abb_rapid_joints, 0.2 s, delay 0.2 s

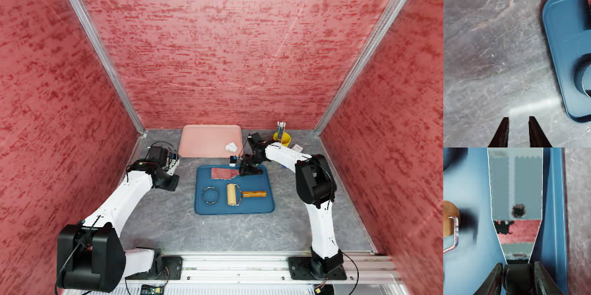R joints 23 130 99 -46 -26 -65, 412 -51 32, 2 47 -88, 100 2 3, 31. L joints -3 80 57 -48 4 11, 296 271 118, 31 -9 -95, -27 -96 0, 20. Camera -52 59 797, 63 -1 -77, 0 -100 1
T_ROB_R: MoveAbsJ [23.0,129.8,98.8,-45.8,-26.1,-65.3], vmax, fine, tool0;
T_ROB_R: g_MoveTo 31.1;
T_ROB_L: MoveAbsJ [-3.5,79.6,56.8,-48.1,4.2,11.2], vmax, fine, tool0;
T_ROB_L: g_MoveTo 19.5;

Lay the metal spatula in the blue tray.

T_ROB_R: MoveAbsJ [23.5,131.0,98.4,-46.5,-28.4,-64.9], vmax, fine, tool0;
T_ROB_R: g_MoveTo 0.0;
